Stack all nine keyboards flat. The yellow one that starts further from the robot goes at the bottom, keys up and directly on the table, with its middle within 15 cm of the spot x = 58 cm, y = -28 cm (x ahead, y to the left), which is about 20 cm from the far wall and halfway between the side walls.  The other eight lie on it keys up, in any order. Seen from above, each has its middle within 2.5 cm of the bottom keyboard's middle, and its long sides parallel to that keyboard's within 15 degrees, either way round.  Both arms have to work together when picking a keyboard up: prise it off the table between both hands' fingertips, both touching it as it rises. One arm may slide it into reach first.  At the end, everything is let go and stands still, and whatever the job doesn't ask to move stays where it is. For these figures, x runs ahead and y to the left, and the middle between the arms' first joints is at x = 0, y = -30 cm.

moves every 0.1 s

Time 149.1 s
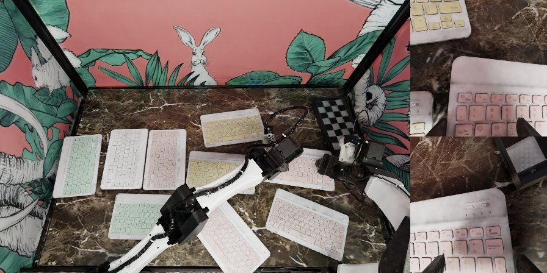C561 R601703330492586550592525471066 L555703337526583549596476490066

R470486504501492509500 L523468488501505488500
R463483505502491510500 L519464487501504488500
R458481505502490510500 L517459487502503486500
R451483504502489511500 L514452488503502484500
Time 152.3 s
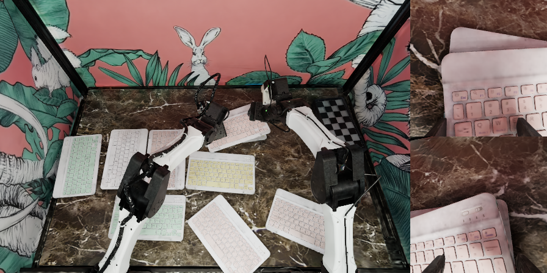C561 R547703386476584548596527502066 L502711370510586550595477520066

R464521491494492506500 L527482523509506489500
R465521490494492506500 L528485521509506489500
R465522490494493506500 L527488519509506489500
R465522491495492507500 L527490517508506489500
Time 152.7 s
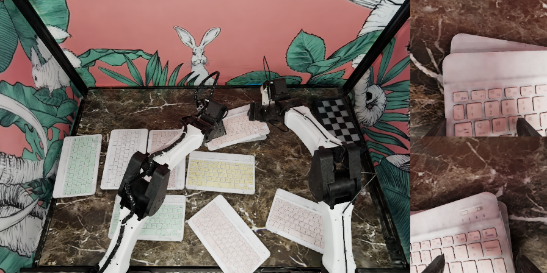C561 R547705386477585547597526501066 L502711372510585551595477519066

R465522491495492507500 L526493518508505489500
R465519491496492507500 L526494518508505489500
R464516491496492507500 L526493517508505489500
R464512492497492507500 L527492516508505489500
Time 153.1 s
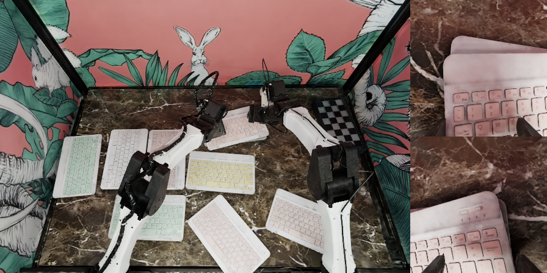C561 R547708386477586546597525501066 L502712372511585551595477519066

R464510492497492507500 L527492515507505490500
R464509492497492508500 L527492514507505490500
R464509492497492508500 L527492514507505490500
R464509492497492508500 L527492512507506490500
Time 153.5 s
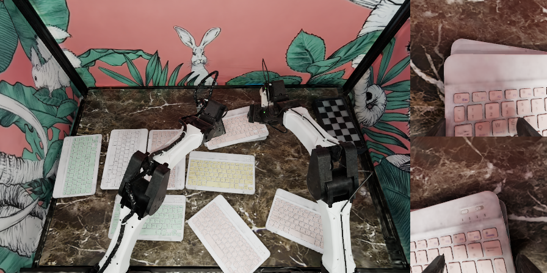C561 R547709386477586546597525501066 L502712373511585552595476519066

R464509492497492508500 L527492512507506490500
R464509491497492508500 L527492512507506490500
R464509491497492508500 L527492512507505490500
R464509491497492508500 L527492512507505490500
R464514491497492508500 L527492512506505490500
R464519491497492508500 L527492512506505490500
R464519491497492508500 L527492512507505490500
R464518491497492508500 L527492511506506490500
R479516494498496504500 L513495511505502494500
R494514498499500500500 L498498512504499499500
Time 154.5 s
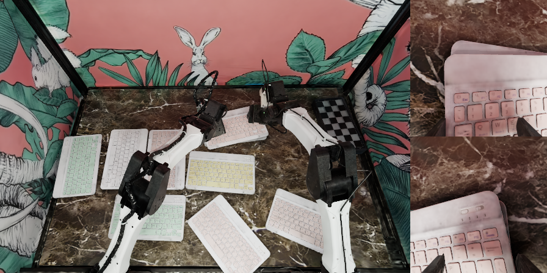C561 R547710386477586546597525500066 L502712373511585552595476519066

R506511500499501499500 L486497511503498500500
R517507503499501498500 L474497510503497502500
R524500504 L467492508503497502500
R530493506 L462486503502498502500
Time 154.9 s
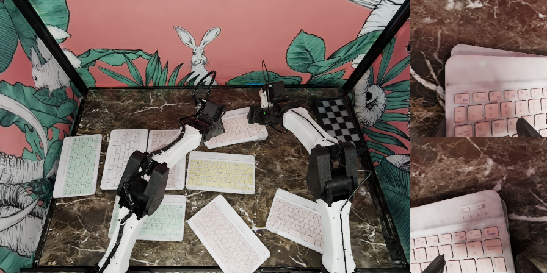C561 R547710386476586544597526501066 L501712374513583554595474517066

R527482506 L463476502500497503500
R525472507501502497500 L467464504501497503500
R512477496501503496500 L468464497501497503500
R499485484501503496500 L465470488500498504500
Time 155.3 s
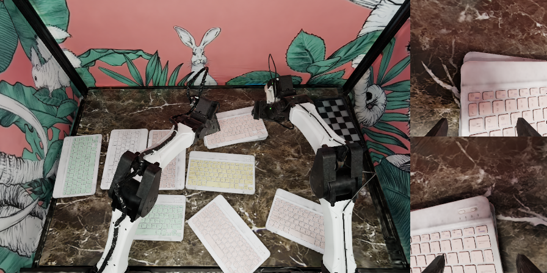C561 R551705386475587543596527501066 L497706373515583554595472517066

R491491474501504496500 L457481478499498505500
R483493471502505496500 L452492474499498505500
R480492475504506496500 L451496475499498505500
R482491479506507496500 L454495477500499504500
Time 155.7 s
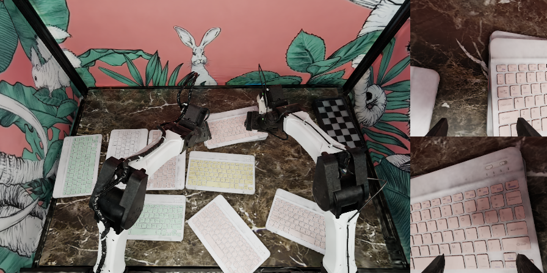C561 R541704373475588539596527502066 L488705363514585551595475516066

R485492481506508497500 L456491479502499503500
R487492481506509497500 L457490478502499503500
R494493491506508497500 L464490486502499503500
R493493490507508496500 L465492486502499503500
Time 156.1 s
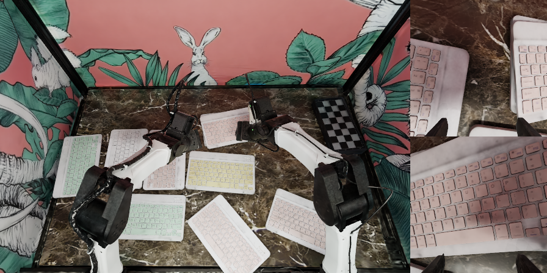C561 R533704363475588540596527500066 L481704356516585551596474514066

R492494487507509496500 L463495483502499503500
R488496480506509496500 L457498474500499503500
R491494488506508497500 L463496482501498503500
R491493490506508497500 L464494484501498503500
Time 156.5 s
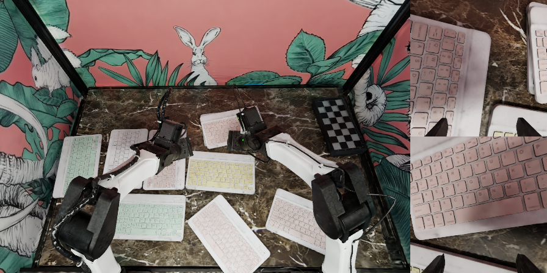C561 R524704354476588540597526500066 L474704348517585551596473512066

R492495488506509497500 L465496482501499503500
R489497481505509496500 L459499474500499504500
R493496487505508496500 L464499480500499504500
R491495487506508497500 L465498481500499504500
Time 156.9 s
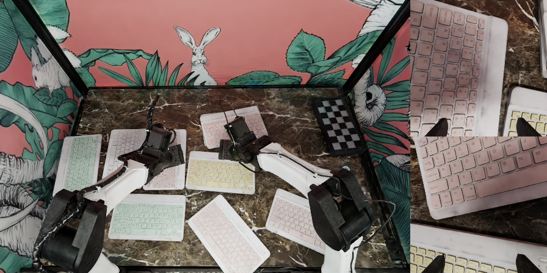C561 R517704346477589540597526498066 L467704341518584551596473511066

R492496487506509497500 L465499479500499504500
R489497481506510497500 L460502471499499504500
R493496489506509497500 L465501478499499504500
R491496487506509497500 L466500479500499504500
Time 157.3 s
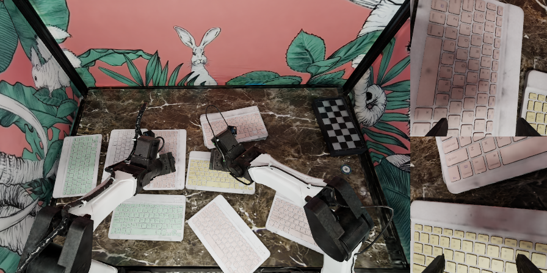C561 R509705337478589541597525497066 L460704335519584550596473510066

R492496487507510497500 L466501477500500504500
R489497482506510497500 L461504469498500504500
R493496489506509497500 L467503476498499504500
R492496488506509497500 L468503476498500504500
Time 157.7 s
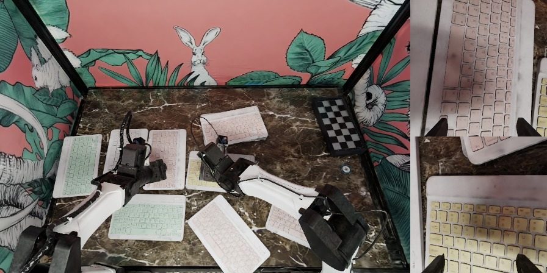C561 R502705328479588542597525495066 L453703328520584551596473508066

R493497487506510497500 L468506471497500504500
R490498482506510496500 L462508464496500504500
R495499487505509496500 L469507471496500504500
R494500487505509496500 L470508470496501504500
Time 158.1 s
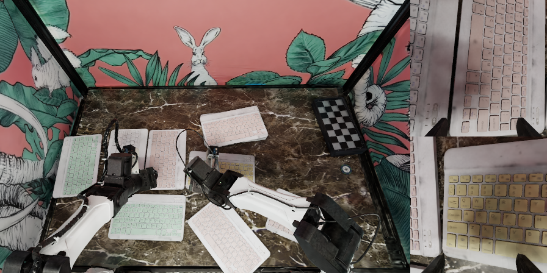C561 R494705319479588542596526494066 L446703322520583552596473506066

R493500487506510496500 L470510467495501504500
R489500484506510495500 L464512460494501503500
R491500490506509496500 L472509467494500503500
R490503490505509496500 L474510466494502503500
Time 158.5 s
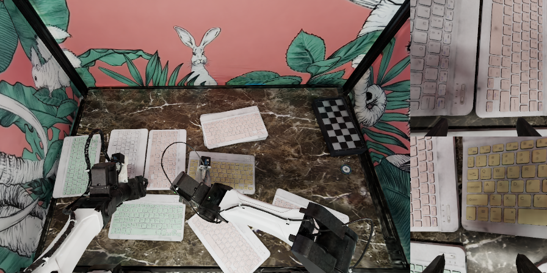C561 R487703310478588543596527492066 L439703315520583553596473505066

R492508490505510494500 L475511464494502503500
R488511485505510493500 L469513457493502503500
R492510490505508494500 L476512464493501502500
R494509491505508494500 L480512466493503502500
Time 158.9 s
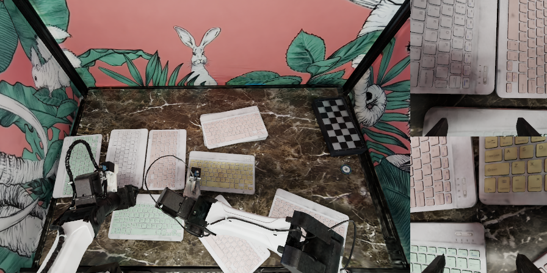C561 R479704301480588543596527490066 L431704308520583553596474504066

R498508496506509494500 L483512466493503501500
R497508498506509494500 L482512465493502501500
R497508498507508494500 L486511468493502501500
R500508499506507494500 L491511472493502500500
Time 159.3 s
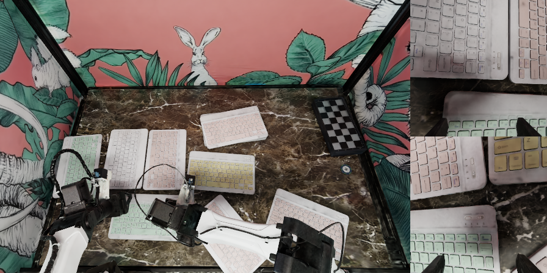C561 R475705296481588543596527487066 L426704303520583552597475503066

R503508504506507494500 L492511474493502500500
R505508507507507494500 L493511475493501500500
R505508508507506494500 L494510476493501500500
R504508507507506494500 L495510477493500499500
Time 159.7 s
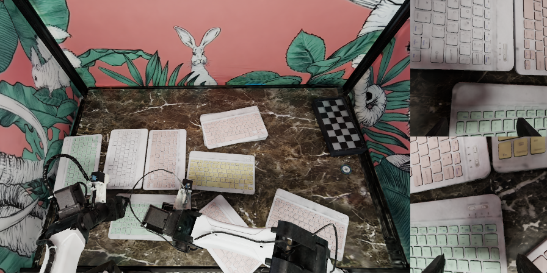C561 R473705293482588543595526485066 L424705300521583551597475501066

R504508507507505494500 L495510477493500499500
R503508508507505494500 L495509478493499499500
R505508509507505494500 L496509479494499499500
R507507511507505494500 L498509481494499499500
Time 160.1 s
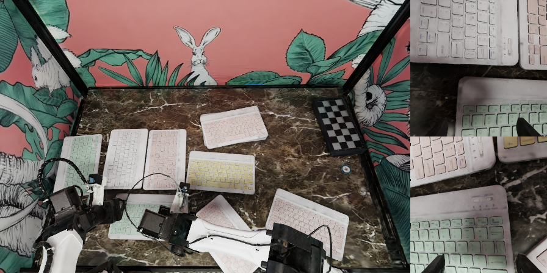C561 R471706291483588543595526485066 L422705299521584551597476500066

R509506513507505495500 L499508483494499499500
R509506514507505495500 L501508484494499499500
R509506515507505495500 L500508484494498499500
R509506515507504495500 L500508484494498499500
